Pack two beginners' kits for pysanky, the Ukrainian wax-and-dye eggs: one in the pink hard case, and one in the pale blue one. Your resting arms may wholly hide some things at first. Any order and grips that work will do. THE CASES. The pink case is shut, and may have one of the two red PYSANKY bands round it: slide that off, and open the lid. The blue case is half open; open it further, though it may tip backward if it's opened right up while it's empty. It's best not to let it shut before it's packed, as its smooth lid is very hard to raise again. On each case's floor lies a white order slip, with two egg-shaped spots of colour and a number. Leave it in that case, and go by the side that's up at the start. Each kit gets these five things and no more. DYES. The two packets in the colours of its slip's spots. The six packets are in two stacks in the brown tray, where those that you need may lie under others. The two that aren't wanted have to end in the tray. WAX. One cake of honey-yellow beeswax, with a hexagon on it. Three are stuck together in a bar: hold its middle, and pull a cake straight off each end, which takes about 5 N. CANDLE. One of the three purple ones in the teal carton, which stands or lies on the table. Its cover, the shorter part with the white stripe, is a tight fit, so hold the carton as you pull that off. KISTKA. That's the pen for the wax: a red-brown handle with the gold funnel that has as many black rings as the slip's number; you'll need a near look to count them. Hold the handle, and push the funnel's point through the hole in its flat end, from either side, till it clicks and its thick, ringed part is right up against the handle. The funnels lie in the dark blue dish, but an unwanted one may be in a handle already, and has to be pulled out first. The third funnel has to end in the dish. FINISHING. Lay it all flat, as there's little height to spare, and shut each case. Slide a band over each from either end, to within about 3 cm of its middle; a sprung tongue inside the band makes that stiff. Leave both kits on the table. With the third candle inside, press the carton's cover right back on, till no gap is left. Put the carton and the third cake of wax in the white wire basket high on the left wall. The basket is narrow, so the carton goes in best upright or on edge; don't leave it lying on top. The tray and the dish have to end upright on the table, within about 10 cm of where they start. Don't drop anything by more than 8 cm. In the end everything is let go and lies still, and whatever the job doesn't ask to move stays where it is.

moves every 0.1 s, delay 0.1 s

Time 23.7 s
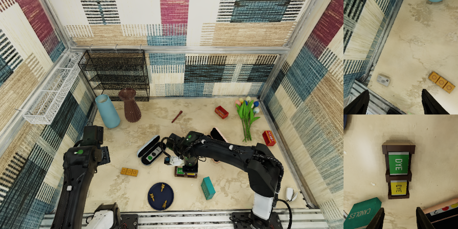C551 R522703329511599505508494599044 L415670326457584534587527541071

R502515500497500496500
R501512501497500497500
R501511502497500497500
R501510502498500497500
R500507503
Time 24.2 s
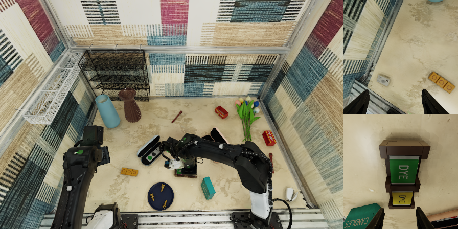C551 R523710328518598500508499600044 L415670326457584534587527541071

R500505504499500499500
R499505504499501499500
R499506504
R499505504499501499500
R498503505
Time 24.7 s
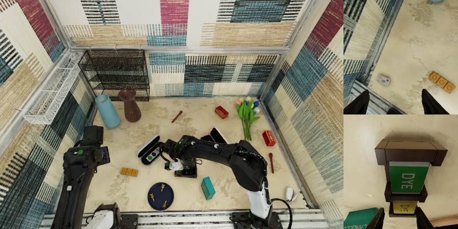C551 R523713328521598497508501600044 L415670326457584534587528541071

R498501505
R498499505
R497497506
R497497506
R497497506
R497497506
R497498504
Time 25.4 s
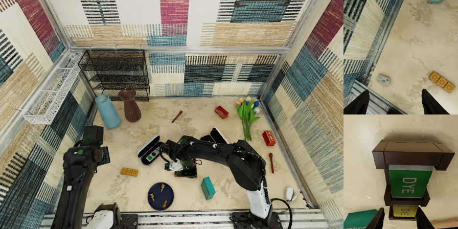C551 R523714328522597497508501600044 L415670326457584534587528541071

R498499503
hold
hold
hold
hold
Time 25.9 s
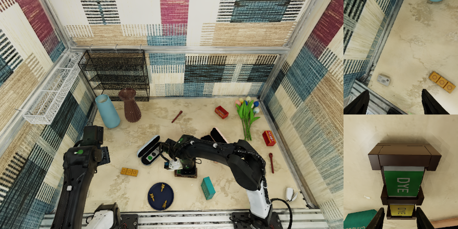C551 R523714329521598498508501600044 L415670326457584534587528541071

hold
R500500500500499500495
R500500500500499500495
R500500500500500500490
R500500500500500500490
R500500500500500500490
R500500500500500500490
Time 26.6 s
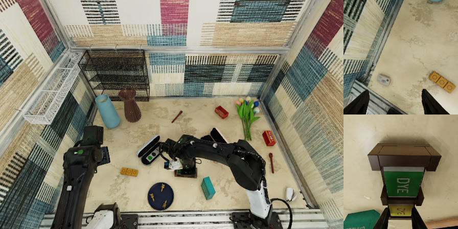C551 R523714329521598498508501600031 L415670326457584534587528541071

R500500500500500500490
R500500500500500500490
R500500500500500500495
R500500500500500500495
R500496500500500501495
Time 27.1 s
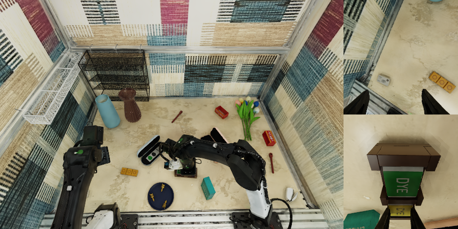C551 R523714329521598498508500600029 L415670326457584534587528541071

R500493500501500502505
R500487500502499503500
R500481500503499505500
R500470501505496508500
R501459503507492511500
R514464511506486508500
R527476519504482504500
R528490517501485500500
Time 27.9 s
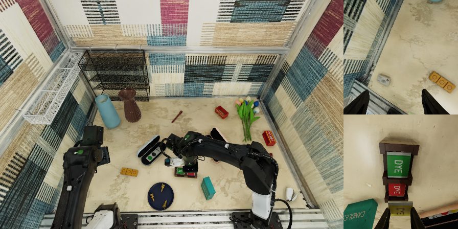C551 R523704331512599504501496600029 L415670326457584534587528541071

R530499518500483497500
R530499519500482497500
R532499520500481497500
R535498523501481497500
R536497524501480498500
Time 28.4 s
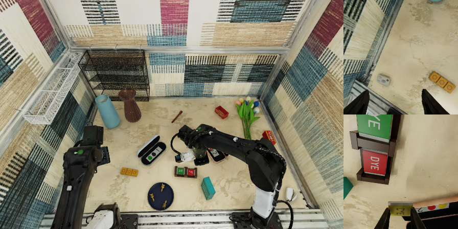C551 R536706340516599504485498599029 L415670326457584534587528541071

R531496521501481498500
R531496521501481498500
R532496523501481498500
R524496515501485498500
R522498515502487499500
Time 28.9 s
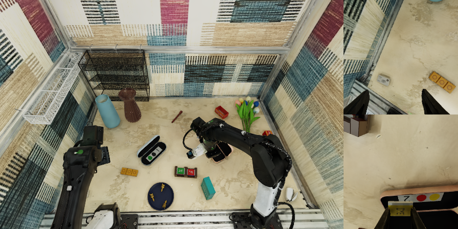C551 R550707351518598506469500595029 L415670326457584534587528541071

R520501515503488499500
R515501510502490500500
R512505507502493500500
R509509504501495500500
R508512501501496499500
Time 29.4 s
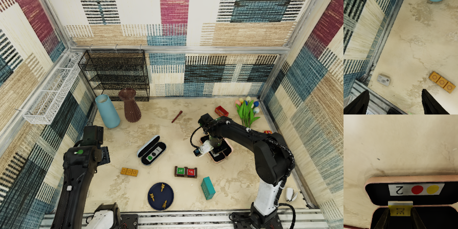C551 R557709356519598509460500592029 L415670326457584534587528541071

R506510499500497499500
R505510498
R505511497
R505513495
R505514494498499499500
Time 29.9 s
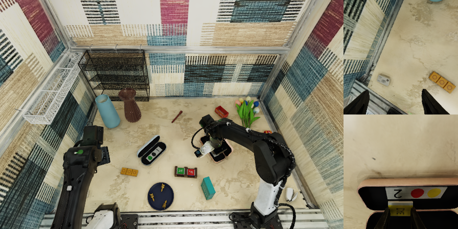C551 R557712357518598510458498591029 L415670326457584534587528541071

R504512494
R505512494497499499500
R505511494497499499500
R505510494497499498500
R504508493
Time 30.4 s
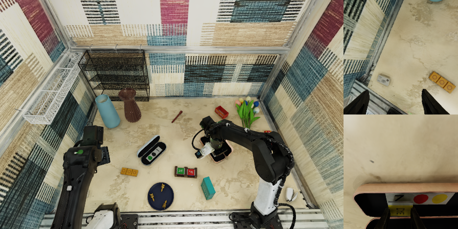C551 R558715357519598510458499591029 L415670326457584534587528541071

R504506493
R504505494
R504505493
R503505493
R503504494
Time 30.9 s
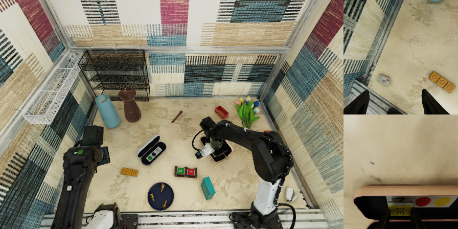C551 R559716357519598509458500591029 L415670326457584534587528541071

R502501497
hold
hold
hold
hold
R500499500500500501514
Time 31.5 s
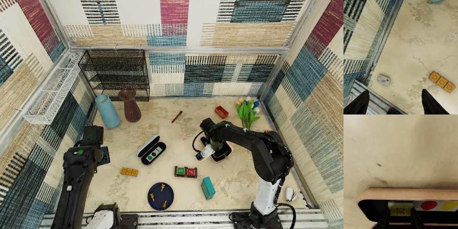C551 R559717355520598507457502590029 L415670326457584534587528541071

R500499500500500501509
R500499499500500500505
R500498498
R501495496499501499500
R501491494498501499500
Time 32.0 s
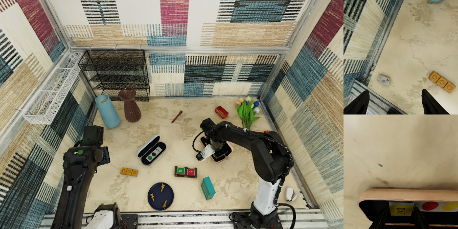C551 R560717355520598507457502590038 L415670326457584534587528541071

R499480492498503499500
R496469492499504500500
R486458492502508502506
R478450491504511504506
R470454485505515505500
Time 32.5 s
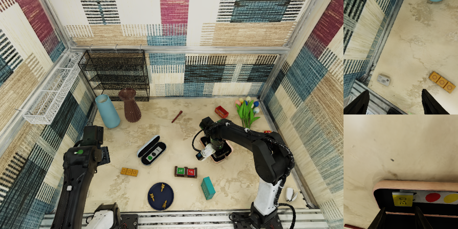C551 R559711353522597504460505591042 L415670326457584534587528541071

R467461479504518506500
R470471477502518506500
R468477475502518507500
R465480475503519508500
R465482477503518508500
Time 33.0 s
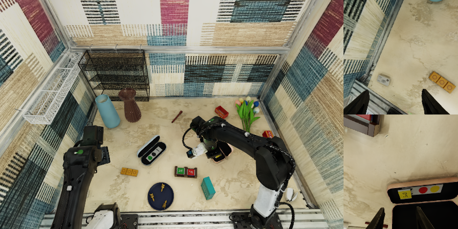C551 R547702346519598505474500597044 L415670326457584534587528541071

R462483477504519509500
R462484477504520509500
R468487481503517508500
R469489481502516508500
R471491484502515508500
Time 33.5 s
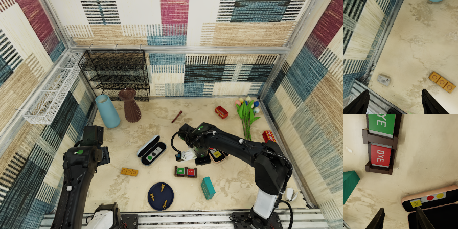C551 R534699337515599506491495599044 L415670326457584534587528541071

R474492486502513507500
R474494487502511507500
R476495491502509506500
R477497493501508506500
R479497495501506506500
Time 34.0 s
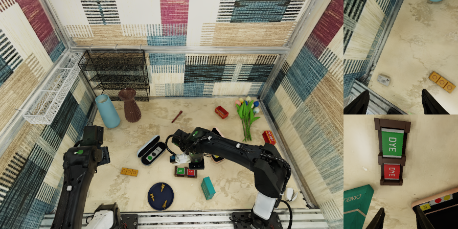C551 R528699332512599507502493600044 L415670326457584534587528541071

R482501497501505505500
R484504497500504504500
R485506497500504504500
R487507496500503503500
R489507496500503503500
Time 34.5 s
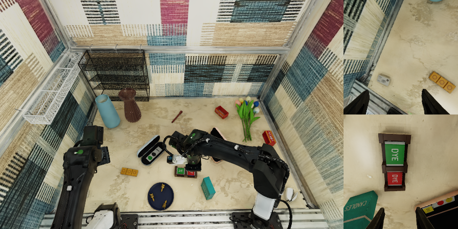C551 R524699331510599508506492599044 L415670326457584534587528541071

R491509495499502502500
R493508496499502502500
R493506497
R493504497
R493503497
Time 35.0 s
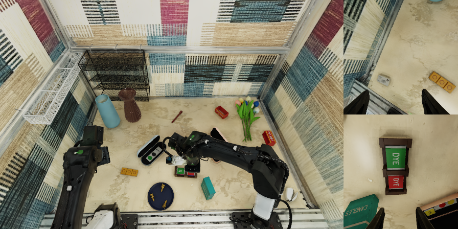C551 R523701330509599508507491599044 L415670326457584534587528541071

R494503497
R495503498
R497503499
R498502499
hold
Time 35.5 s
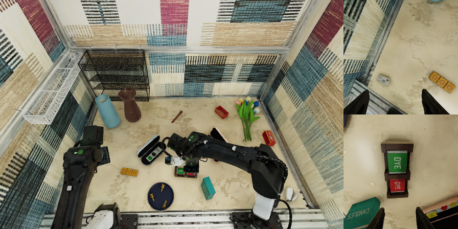C551 R522701330508599507508492599044 L415670326457584534587528541071

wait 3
R501503501499500498500
R501506500
R502514500497500495500
R502518501496500494500
R502514501497500495500
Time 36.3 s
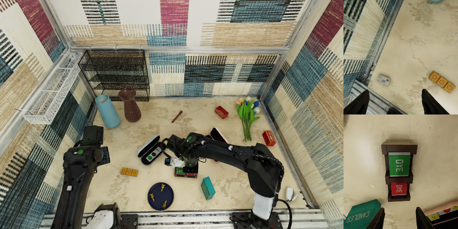C551 R522705329511599505508494600044 L415670326457584534587528541071

R501512502497500496500
R500507503498501498500
R500508503498501497500
R500506504
R499504505499501498500
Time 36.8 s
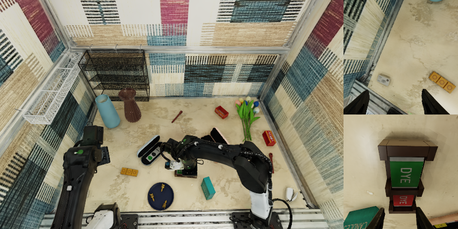C551 R523712328518598500508499600044 L415670326457584534587528541071

R499502505
R499503506500501499500
R499503505
R500503505500501499500
R499502506500501499500
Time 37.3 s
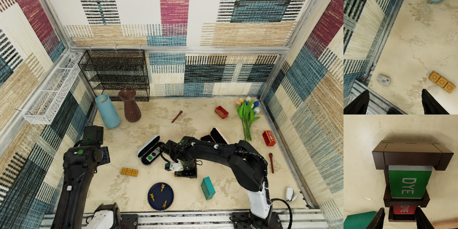C551 R523715328521598498508500600044 L415670326457584534587528541071

R499500506
R499498506
R499496506
R498495506
R498495506
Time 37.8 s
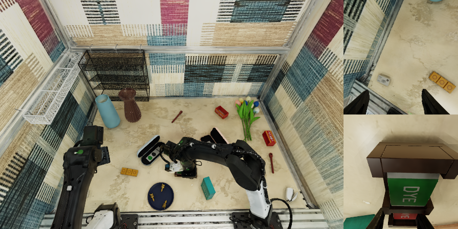C551 R524717328522598497508501600044 L415670326457584534587528541071

R498495506
R499496505
R501497502
R503499501
R503499500
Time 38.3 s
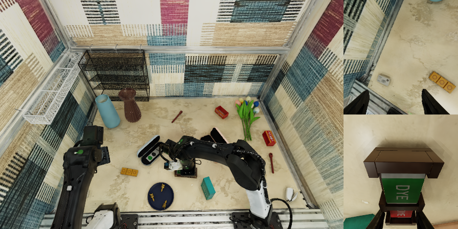C551 R522715329520598498508500600044 L415670326457584534587528541071

R502499500
hold
hold
hold
hold
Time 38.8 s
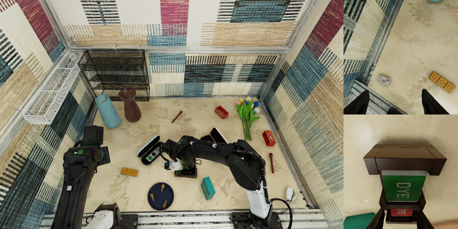C551 R523715329521598498508501600044 L415670326457584534587528541071

R500500500500500500495
R500500500500500500495
R500500500500500500490
R500500500500500500490
R500500500500500500490
R500500500500500500490
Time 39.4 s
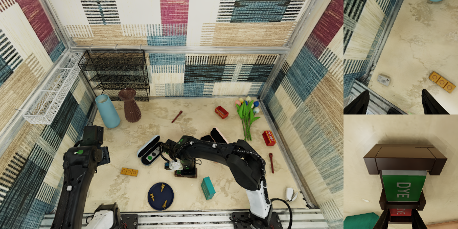C551 R523715329521598498508501600030 L415670326457584534587528541071

R500500500500500500490
R500500500500500500490
R500500500500500500495
R500500500500500500495
R500497500500500501495
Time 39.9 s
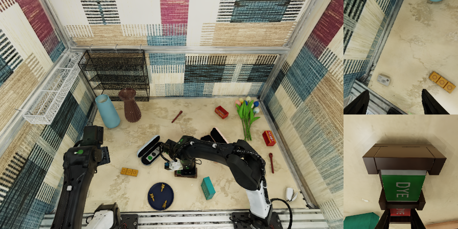C551 R523715329521598498508500600029 L415670326457584534587528541071

R499493500501500502505
R499488500502500503500
R499483500503500505500
R502474499504499506500
R504467498505498507500
R506458500505493507500
R508454502504488506500
R514463515502485503500
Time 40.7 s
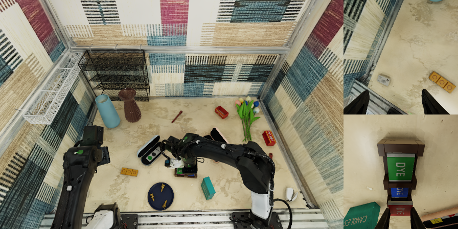C551 R523707329515599502506497600029 L415670326457584534587528541071

R518471527501483501500
R520479532501484499500
R522485533501483498500
R522490533500482497500
R522493534499481497500
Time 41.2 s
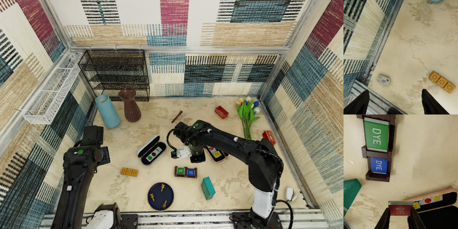C551 R531698341514599505492496600029 L415670326457584534587528541071

R523498536499481496500
R524501537498481496500
R523501536498481496500
R521502537499482496500
R520503537500483497500
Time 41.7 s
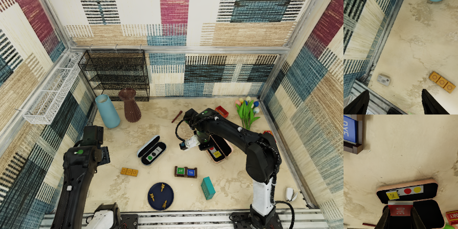C551 R540697356517598506475498597029 L415670326457584534587528541071

R517504533500485497500
R515510533501486498500
R514515535502488498500
R509513526502491499500
R503519518502493500500
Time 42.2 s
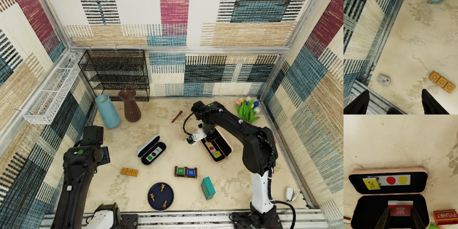C551 R549701368519598507463501593029 L415670326457584534587528541071

R501522511502494500500
R499521507502495500500
R501525503500497500500
R502525503
R503524502
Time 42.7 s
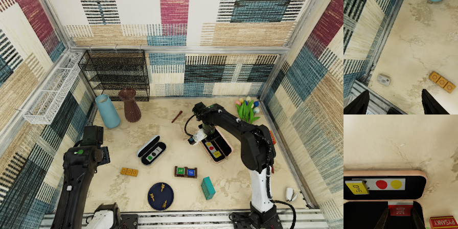C551 R550707372519598509458500591029 L415670326457584534587528541071

R502519502
R502516502500498500500
R501514501
R502515499
R503517498499499499500
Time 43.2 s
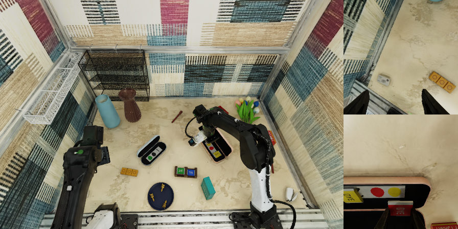C551 R551712372519598510458499591029 L415670326457584534587528541071

R503515498
R503514498
R503513497498499499500
R503511498
R502509498
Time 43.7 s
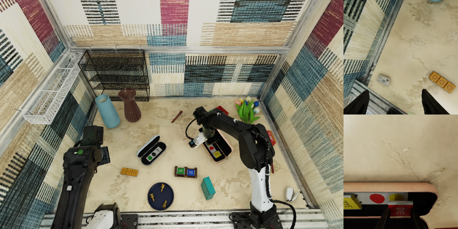C551 R552715372519598508458500591029 L415670326457584534587528541071

R501507499
R501505499
R501505499
R501505499
R501505498
R501505498
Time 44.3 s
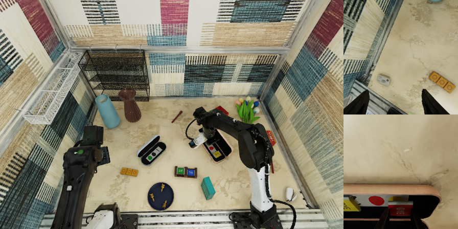C551 R552716372519598508458501591029 L415670326457584534587528541071

R501503498
R500502500
hold
hold
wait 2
R500499499500500500514
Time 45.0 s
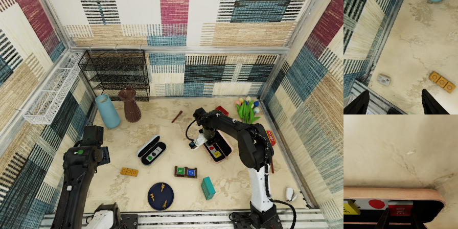C551 R552717372520598508457502590029 L415670326457584534587528541071

R500499499500500500509
R501499498500500500505
R501499497
R501494495499501499500
R500489494498501499500
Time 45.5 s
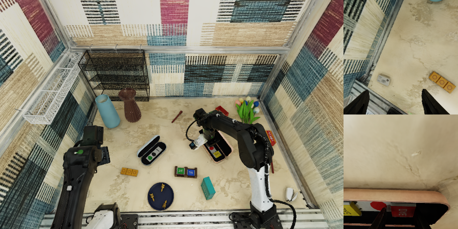C551 R552718371520598507457503590038 L415670326457584534587528541071

R496476494499503500500
R491464496501505502500
R478458492503509506506
R467456484505513509506
R461462473504515511500
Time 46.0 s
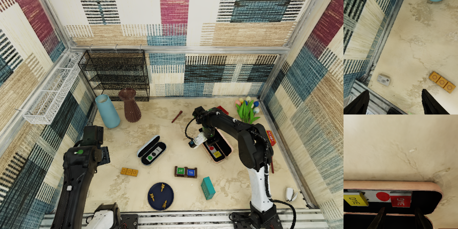C551 R551713369521598504461504592042 L415670326457584534587528541071

R459467467504516512500
R461472466503517513500
R464479463502517513500
R465483463501518513500
R463483465502518513500
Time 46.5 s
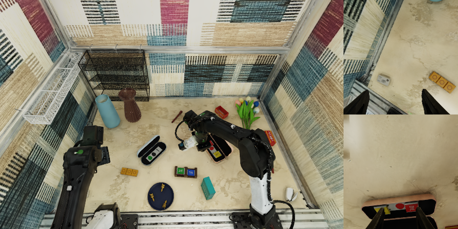C551 R537707357512599504475499597044 L415670326457584534587528541071

R471482478503514512500
R470482478503513512500
R469482476503514513500
R468482474503513512500
R464481470503513513500
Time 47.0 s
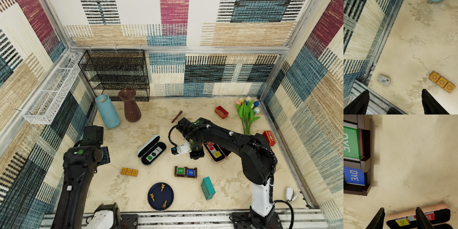C551 R527706347506600503490497599044 L415670326457584534587528541071

R466481473503513513500
R472482478503512512500
R475482482502510512500
R477483485502509511500
R479483486502508510500
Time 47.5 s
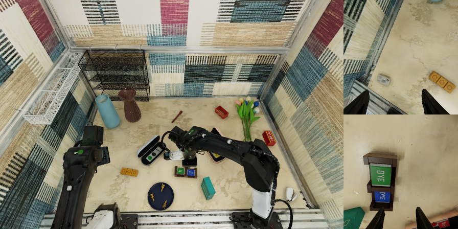C551 R518705337500600505500495600044 L415670326457584534587528541071

R482483488502506509500
R484483490502505509500
R485483492502505509500
R486483492502504509500
R485483491502503509500
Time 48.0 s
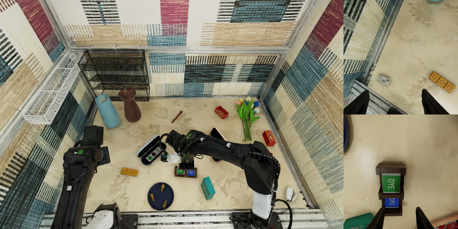C551 R515705333497600505506495600044 L415670326457584534587528541071

R487483492502503508500
R487483493502502508500
R488483494502502508500
R489483495502502508500
R490483496502502507500
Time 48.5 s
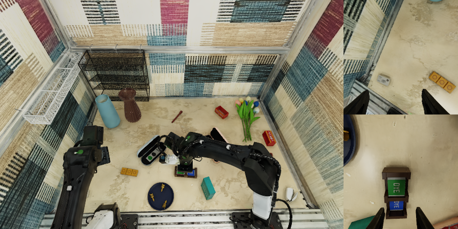C551 R513705331496600505507495600044 L415670326457584534587528541071

R491483497502501507500
R491483498502501507500
R491483498502501507500
R491483498502501507500
R492485498502501506500
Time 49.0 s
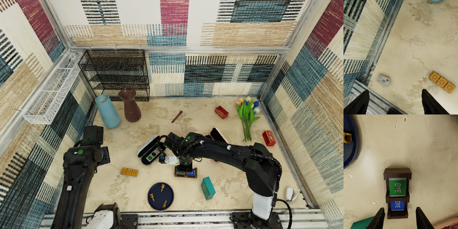C551 R512704331494600506508495600044 L415670326457584534587528541071

R494491499501500504500
R497497500
hold
hold
hold
